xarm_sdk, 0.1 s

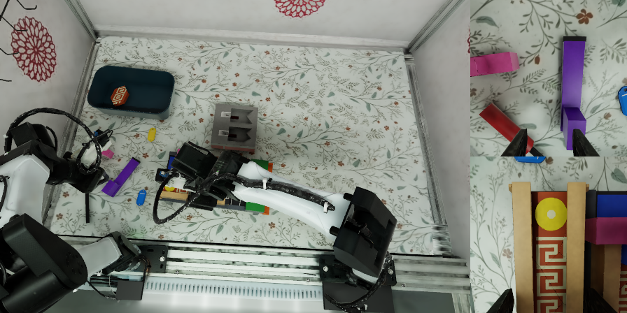R 180 132 90, 3 35 -93, 100 -7 1, 67. L 210 412 73, 21 -13 -97, -47 -88 2, 41. Camera 25 37 800, 34 0 -94, 5 -100 2
right.set_servo_cartesian([179.9, 132.1, 90.3, 179.5, -20.8, 86.0])
right.set_gripper_position(614)
left.set_servo_cartesian([210.3, 412.0, 72.7, 178.8, -14.1, -27.5])
left.set_gripper_position(381)

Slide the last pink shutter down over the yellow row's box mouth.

right.set_servo_cartesian([180.1, 127.5, 83.1, 179.7, -19.8, 85.9])
right.set_gripper_position(653)
left.set_servo_cartesian([248.6, 427.8, 80.5, 180.3, -17.2, -24.9])
left.set_gripper_position(382)
